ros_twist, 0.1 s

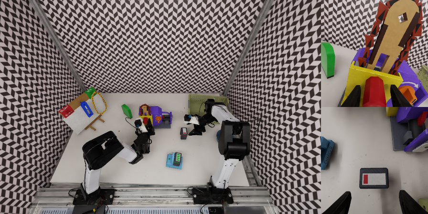R 348 -222 97, 0 61 -79, 100 1 0, 73. L 380 51 137, 100 3 -1, 3 -95 32, 42. Camera -111 -40 878, 63 0 -78, -1 -100 0

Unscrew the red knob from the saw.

right_twist: {linear: {x: 0.000, y: 0.000, z: 0.000}, angular: {x: 0.00, y: 0.00, z: 0.00}}
right_gripper: {position: 0.074}
left_twist: {linear: {x: 0.000, y: 0.000, z: 0.000}, angular: {x: 1.36, y: 0.05, z: -0.02}}
left_gripper: {position: 0.042}
